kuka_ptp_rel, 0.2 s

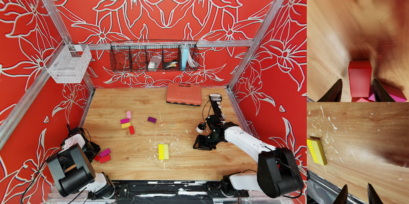R joints 13 79 43 -50 -26 14, 201 -182 68, -2 46 -89, -1 -89 -46, 33. L joints 33 84 40 -47 -1 -29, 171 416 22, -1 -1 -100, 89 -45 0, 46. Camera -107 53 869, 63 1 -78, -1 -100 -2

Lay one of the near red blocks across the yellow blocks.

R: GRIP(31.9)
L: PTP_REL {A1 0.01, A2 -0.12, A3 0.03, A4 -0.11, A5 0.00, A6 0.01}
L: GRIP(45.7)
